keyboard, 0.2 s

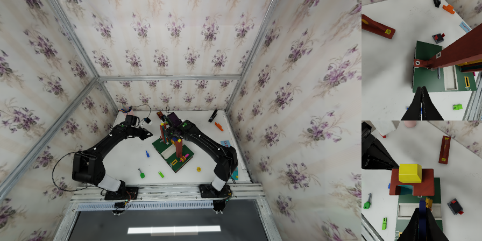R -81 653 447, -41 80 45, 74 0 68, 9. L -220 720 473, 63 71 31, 67 -30 -68, 0. Camera 883, 0 76 65, 100 0 0

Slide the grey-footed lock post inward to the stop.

R> x9 L> d4 f17 w21 k6 e2 l1
